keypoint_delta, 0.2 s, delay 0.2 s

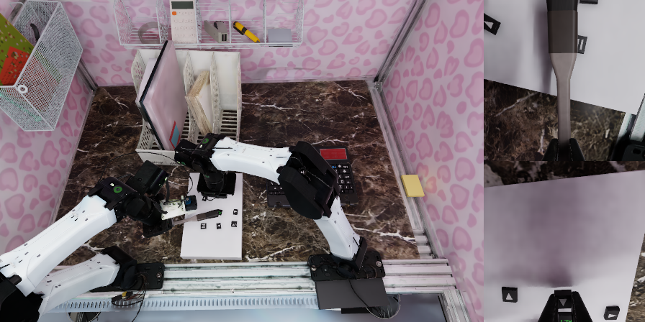R -84 810 347, 2 100 -2, 99 -2 -11, 12. L -217 784 252, 25 97 4, 24 -2 -97, 10. Camera 875, -2 87 50, 100 2 0

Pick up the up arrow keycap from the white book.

R535449492448487487437500498 L500500500498500509503500490
